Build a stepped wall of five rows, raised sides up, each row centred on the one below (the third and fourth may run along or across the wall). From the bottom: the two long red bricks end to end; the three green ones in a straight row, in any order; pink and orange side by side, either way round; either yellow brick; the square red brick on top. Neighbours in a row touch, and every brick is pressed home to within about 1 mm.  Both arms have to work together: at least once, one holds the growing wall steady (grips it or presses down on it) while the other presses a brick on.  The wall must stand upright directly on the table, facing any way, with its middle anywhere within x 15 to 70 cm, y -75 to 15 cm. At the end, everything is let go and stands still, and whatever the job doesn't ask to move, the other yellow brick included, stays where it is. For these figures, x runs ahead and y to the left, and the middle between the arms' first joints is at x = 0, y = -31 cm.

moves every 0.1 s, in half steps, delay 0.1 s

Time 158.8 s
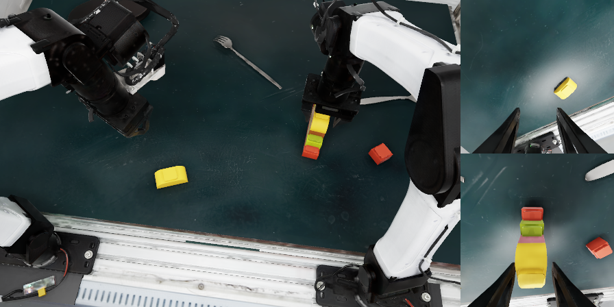C563 R549658347500600497596499472051 L460645337514597519579500439054

R497418507509500504500 L667532518561464459500
R495384511517500505500 L680524532569456451500
R524380495520520504500 L686520544574450449506
R553388479520538504500 L685518545577450448506
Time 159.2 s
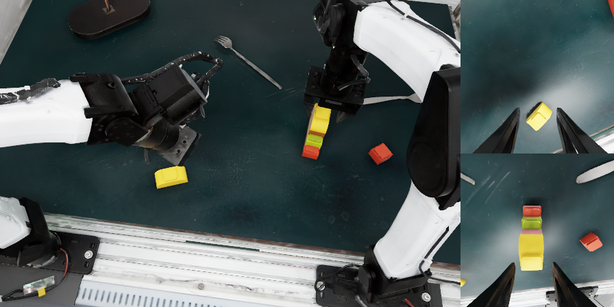C563 R549649348499600501596501472052 L486654334524586545583505445056

R604452456507574503500 L686512544579450449505
R638514442495600502500 L689500543581452448500
R643578436488608503500 L693480532572458450500
R632606448493606501500 L685468517559464454500
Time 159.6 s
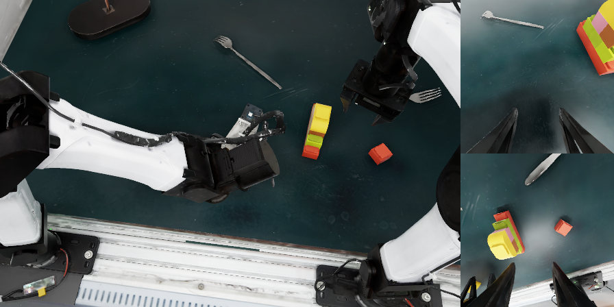C563 R571649338500600498575499434052 L515665335526562574591510459061

R584584482506574501500 L656464502539472465500
R547554512516546498500 L629472493526478476500
R519518537519522497500 L581486494516482489500
R506502537516510498500 L545502496511486500500
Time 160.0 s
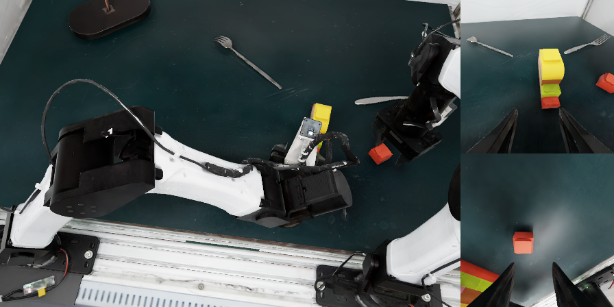C563 R582662331500600496551496414052 L542660333530546583594498467061

R503494529512506498500 L507512499508490508500
R499492522509506500500 L492514503508492508500
R499492517506504501500 L488510503507492505500
R499492513504504502500 L491508505507494503500
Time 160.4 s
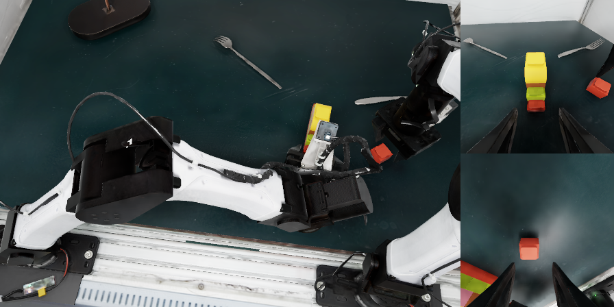C563 R582662334500600499549499413052 L544661333528546585595500469061

R499492513 L492508503506494502500
R500492511 L495508502506494502500
R500492511 L495508502505496504500
R499494508 L497504501
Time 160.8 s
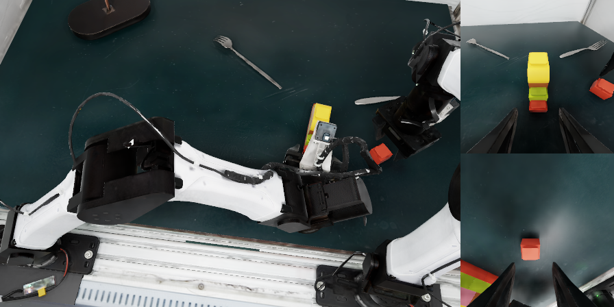C563 R582661335501600500548500412052 L543662333525545586596502471061

R497498503
R496500500 L502494501
L502496501
hold
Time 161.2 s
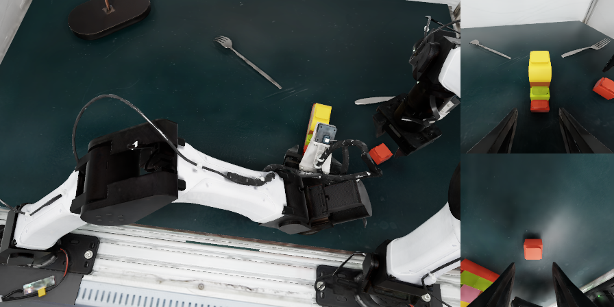C563 R582661335500600501548501412052 L543662333524544586596503472061

hold
hold
hold
hold
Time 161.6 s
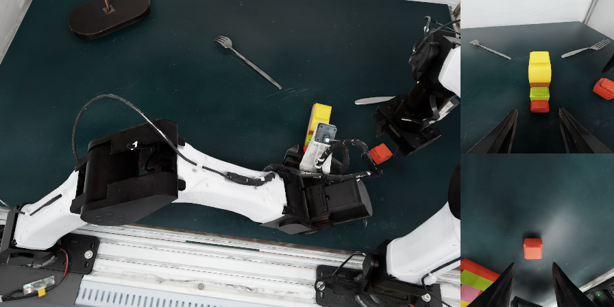C563 R582661335500600500548500412052 L543662333524544587596503472061

hold
R498528499 L507514509498498499500
R494556499 L511528520
R494570498 L513538530
R495570496 L509544534
R498544504 L508528532
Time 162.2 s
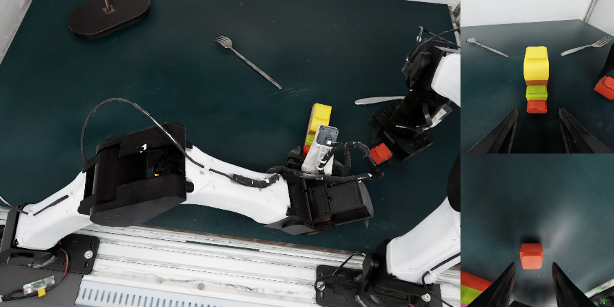C563 R581669334499600498547498412052 L544666335523544587596504472061

R499522508507498499500 L510510522
R499512506505498498500 L511500509498500495500
R498510499 L514498504499502493500
R496510494 L509500504
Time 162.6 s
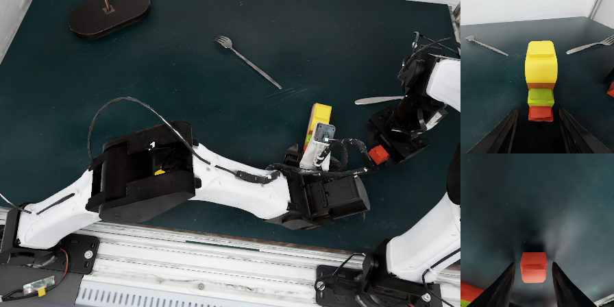C563 R582671336500600501547501412052 L545667337522544587596504473061

R496510494 L507504503
R496508494 L504506502498502499460
L501508503497500501460
L498508504497500501460
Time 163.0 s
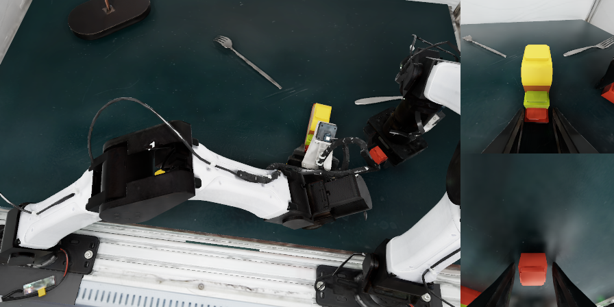C563 R581672335500600500548500412052 L546667337524543587596502473031

L498506504499500502470
L498506504499500502470
L498506504499500502470
R501498498500500500460 L499506502
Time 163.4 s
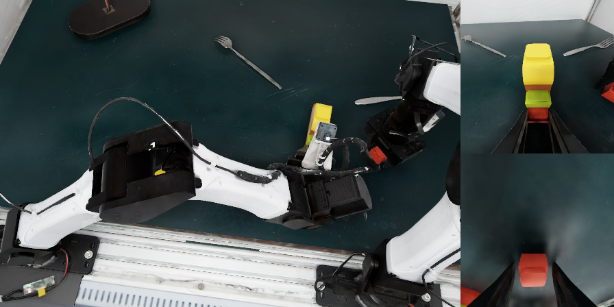C563 R581672335500600500548501412052 L546667337524543587596502473031

R501498498500500500460 L499506502
R501498498500500500466 L499504502
R503498499500500500471 L499504502
R503498499500500500470 L497504501
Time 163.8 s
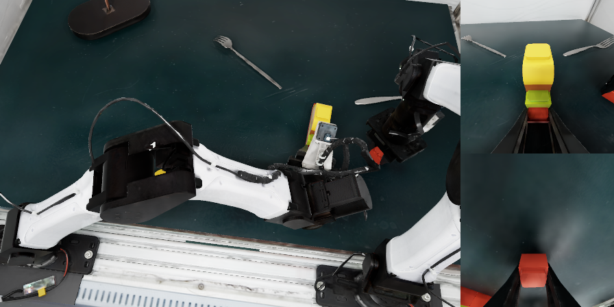C563 R581672335500600500548500412031 L546667337524543587596502473031

R502498501500500500470 L497504501
R502486501 L497504501
R502472501 L497504501
R500458500 L497504501
R502444505 L497504501
R503452508 L497504501
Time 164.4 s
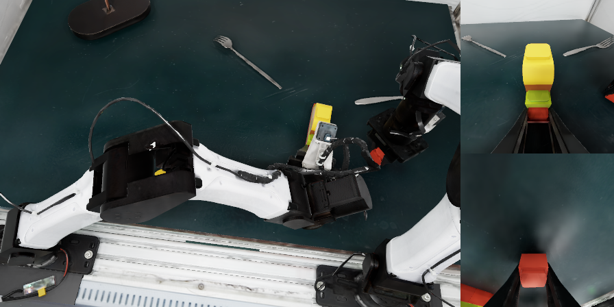C563 R581669334499600499548500412031 L546667337524543587596502473031

R502466505 L497504501
R501482503 L497504501
R501488503 L497504501
R503488508 L497504501
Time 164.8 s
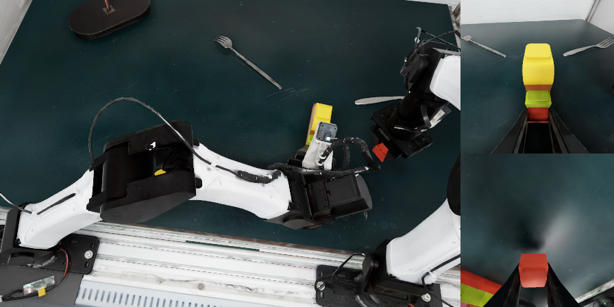C563 R581667334499600499548499412031 L546667337524543587596502473031

R503488508 L497504501
R503488508 L497504501
R502492505
R501494503
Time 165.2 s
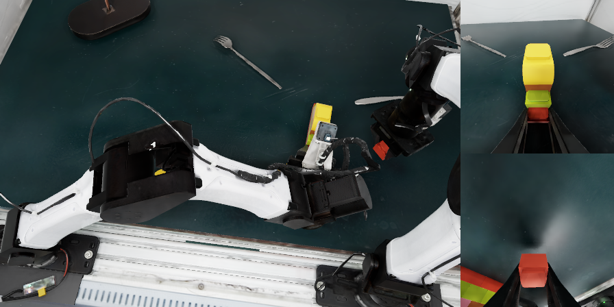C563 R581665335500600500548500412031 L546667337524543587596502473031

hold
hold
hold
hold
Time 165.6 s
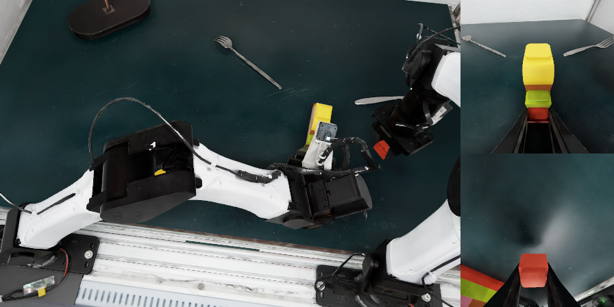C563 R581665335500600500548500412031 L546667337524543587596502473031

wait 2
R499470502503500499490
R501438503505500498490
R496408505503498499490
R489394500497494501490
R446422509491462500490
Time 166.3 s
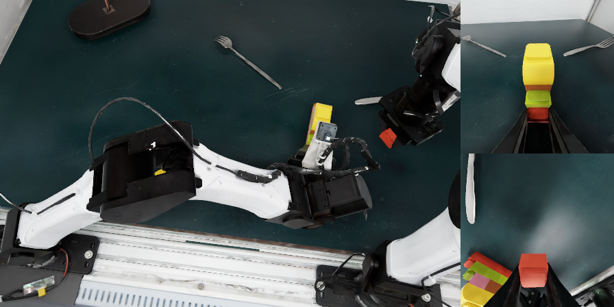C563 R582652338501600506549505413031 L546667337524543587596502473031

R402452519489430500490
R363488534487400499490
R353512547488388497490
R384534546488404497490
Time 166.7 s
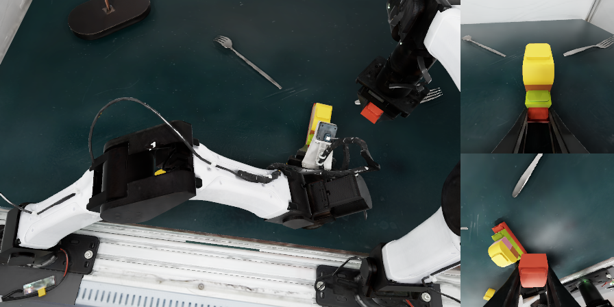C563 R562643345499600506581504442031 L546667337524543587596502473031

R415542535492424499490
R457538518494456498490
R477532512496478498490
R485528509498490499490
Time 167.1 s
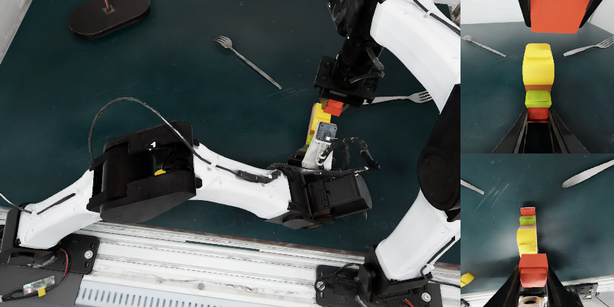C563 R552646348499600503595502469031 L546667337524543587596502473031

R486528507
R489530506
R490532502
R493532501
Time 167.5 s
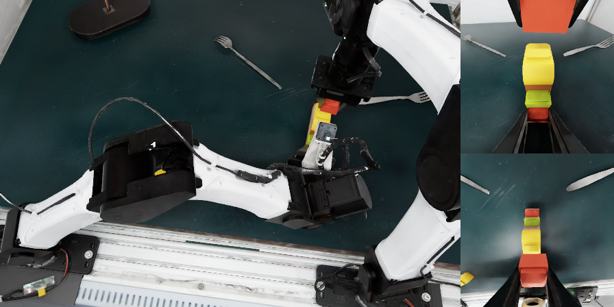C563 R550646349498600505596503471031 L546667337524543587596502473031

R494532499494500499490
R496532498494500499490
R497532497492500499490
R497532497492500499490
R497532497492500499490
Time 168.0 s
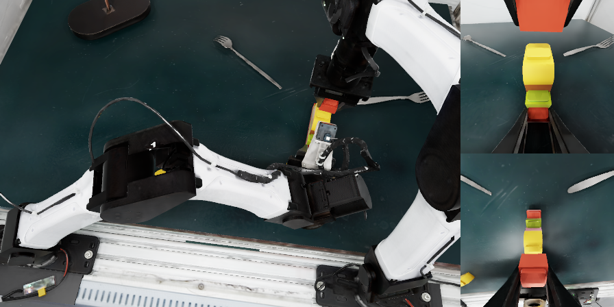C563 R550647349498600505596503471031 L546667337524543587596502473031

R497528497494500499490
R499516497
R498504499
hold
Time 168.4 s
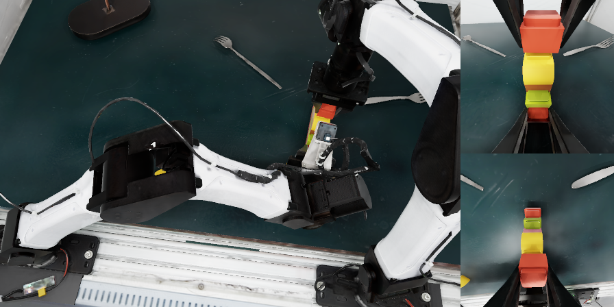C563 R550650349499600502596502472031 L546667337524543587596502473031

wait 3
R498498499500498500490
R496498498500494500490
hold
hold
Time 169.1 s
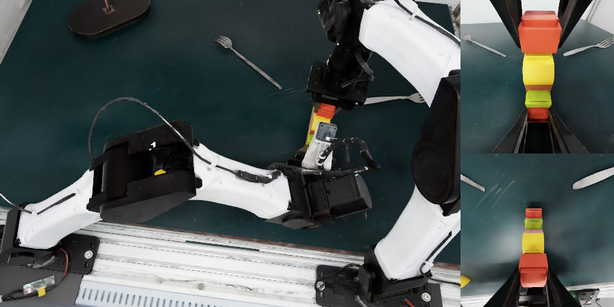C563 R549651349499600502596502472031 L546667337524543587596502473031

hold
hold
hold
hold
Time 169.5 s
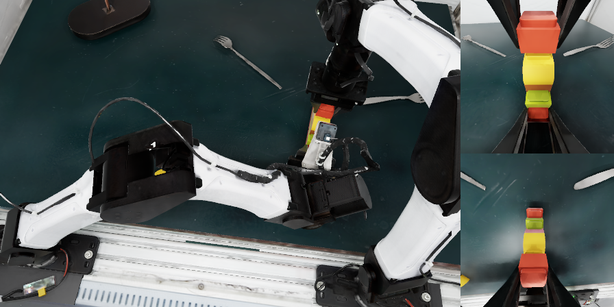C563 R549651349499600502596502474031 L546667337524543587596502473031

R500504500
R500508500496500498490
R501510498
R501514498494500499490
R501518498494500499490
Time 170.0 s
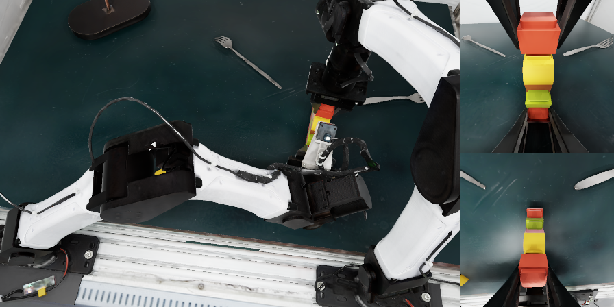C563 R549651348499600502597502474031 L546667337524543587596502473031

R501522498492500499490
R502532496488502497490
R502540496484502497490
R501552492480502496490
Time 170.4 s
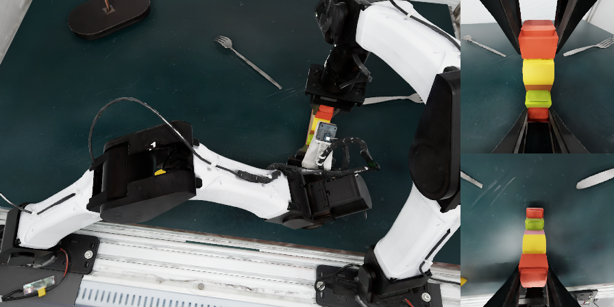C563 R549652349499600500597501474031 L546667337524543587596502473031

R503566488476500496490
R503564488478500495490
R503558488482500497490
R502530490492502499490
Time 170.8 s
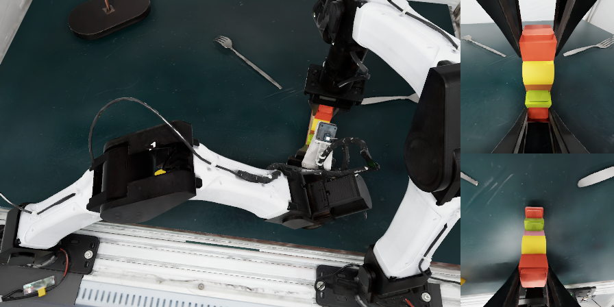C563 R549653349500600497597500474031 L546667337524543587596502473031

R502502496502502501490
R502504496
R501504498
R501504498
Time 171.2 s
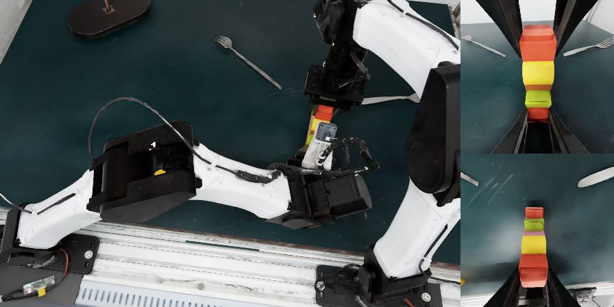C563 R549653349500600498597500474031 L546667337524543587596502473031

R501504498
R501504498
R501504498
R501504498
R501504498
R501504498
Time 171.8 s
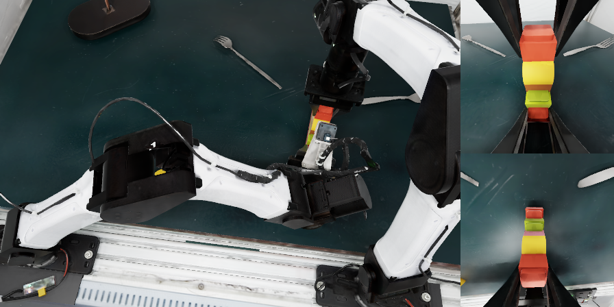C563 R549653349499600498597500474031 L546667337524543587596502473031

R501504498
R501504498
R501504498
R501504498
R501498498500500500522 L500498500500500500532
R501492498500500500522 L500494500500500500532
R500476500500500500520 L501486498500500500528
R498454506 L513460486503500493500
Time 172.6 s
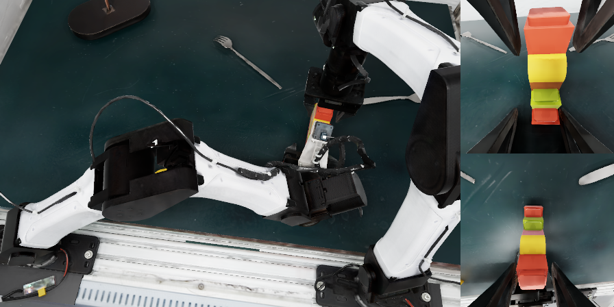C563 R549654348500600497597500474051 L543670340522546586596504474062

R500430511 L513450471503502493500
R500410515 L512440462503502493500
R505408524 L511432455505504493500
R507416525 L510424452505504493500
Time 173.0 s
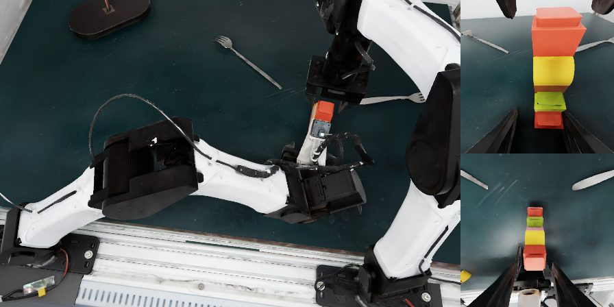C563 R549644351499600500597501474051 L543670339520547586597504475062

R509440524 L513426455506504492500
R514460519494500499500 L518426460507504490500
R511476505494498499500 L521428468506504485500
R507480499 L522428470507502483500
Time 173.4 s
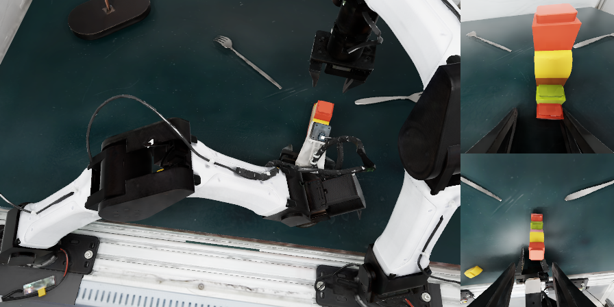C563 R550638355499600499596500473051 L541670338519548586596508474062

R503482497 L523428471507502483500
R501482503 L523428471507504483500
R502482505 L524430475507502483500
R501482507 L521436487505500483500
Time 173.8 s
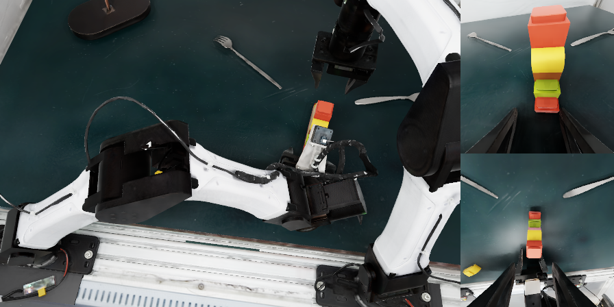C563 R550638354500600497596500473051 L542667333522548585596508472062

R501486507 L514452502506496485500
R503492503 L509472508504496491500
L506488507504496495500
L502496505
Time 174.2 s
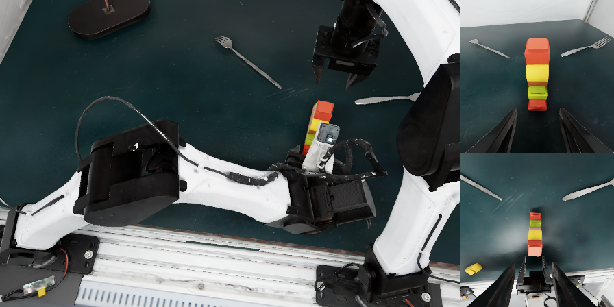C563 R550636355499600498597500475051 L544661333524545586596503472062

hold
L501504503
L502506501
L502506501
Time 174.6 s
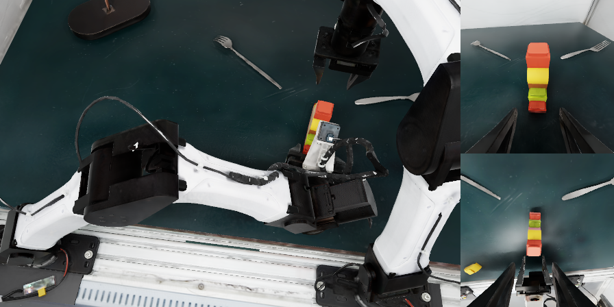C563 R550636354499600498597500475051 L544660333523544587596503473062

L502506501
L500506500
L500508500
L500508500
L500508500
L499508502
L500508500
L500508500
L500508500
L500508500
L500508500
L500506500
L500504500
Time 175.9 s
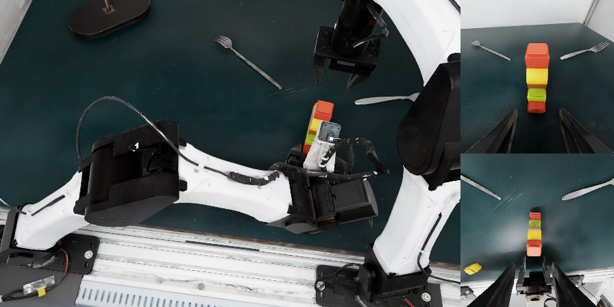C563 R550636355499600498597500475051 L544661333523544587596503473062

hold
hold
hold
hold
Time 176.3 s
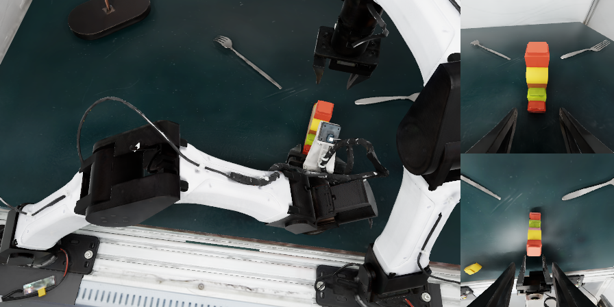C563 R550636355499600498597500475051 L544661333523544587596503473062

done
